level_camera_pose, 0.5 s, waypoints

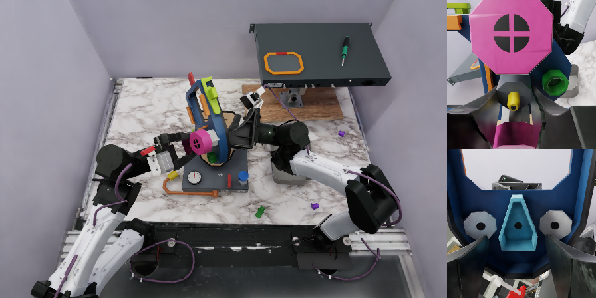R -1 576 359, -92 -38 -4, -36 83 42, 70. L -62 564 340, 95 -18 26, 32 52 -79, 36. Camera 956, 0 87 49, 100 -1 0
R500644340408462496464583542070 L485641335595482526532552421036

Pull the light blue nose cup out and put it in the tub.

R497643339408462497464583543070 L485641335595482526532552421019
